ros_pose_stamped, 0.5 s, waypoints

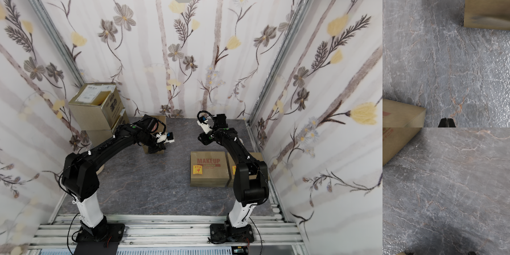R 446 -173 176, 49 46 -74, 63 -77 -7, 41. L 372 44 162, 17 -51 -84, -98 -15 -11, 0. Camera -111 -86 883, 67 -2 -75, 0 -100 3
right_pose: {position: {x: 0.4462, y: -0.1727, z: 0.1760}, orientation: {x: -0.883, y: -0.299, z: -0.329, w: 0.152}}
right_gripper: {position: 0.0411}
left_pose: {position: {x: 0.3724, y: 0.0444, z: 0.1623}, orientation: {x: 0.719, y: -0.636, z: 0.245, w: 0.141}}
left_gripper: {position: 0.0000}

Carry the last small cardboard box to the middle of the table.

right_pose: {position: {x: 0.4837, y: -0.0810, z: 0.1578}, orientation: {x: -0.696, y: -0.529, z: -0.452, w: 0.178}}
right_gripper: {position: 0.0422}
left_pose: {position: {x: 0.4332, y: 0.1810, z: 0.2410}, orientation: {x: 0.817, y: -0.529, z: 0.227, w: -0.040}}
